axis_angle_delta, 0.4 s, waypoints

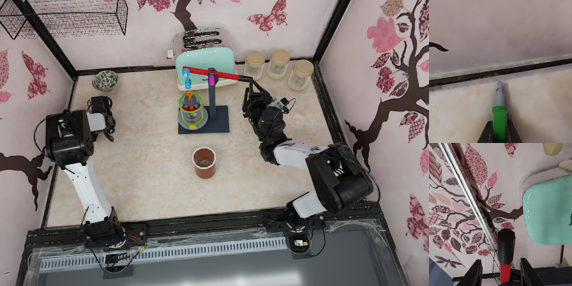R 408 -189 244, 99 14 7, 3 26 -97, 40. L 432 497 15, 18 84 -51, 98 -20 2, 11. Camera -133 -28 915, 45 -3 -89, -8 -100 -1

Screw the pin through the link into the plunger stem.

right position: 0.0 0.0 0.0; rotation: 0.50 -0.86 0.01 0.2; gripper: 4.0
left position: -0.5 -3.1 4.5; rotation: -0.75 -0.38 -0.54 8.2; gripper: 0.0
